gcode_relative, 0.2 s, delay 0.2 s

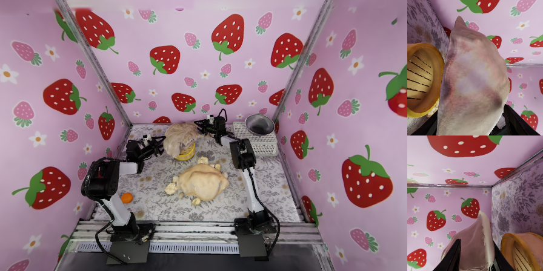R 588 -26 162, 46 89 -4, 1 -5 -100, 34. L 438 163 180, 63 -78 -5, 3 -5 100, 70. Camera -133 -60 899, 64 -1 -77, -4 -100 -2

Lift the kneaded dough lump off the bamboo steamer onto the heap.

T1 G91 G1 X-16.6 Y-7.9 Z-0.6 A-0.3 B0.2 C1.3 S32.9
T2 G91 G1 X-19.9 Y-10.8 Z-1.3 A-0.1 B0.1 C1.6 S67.9
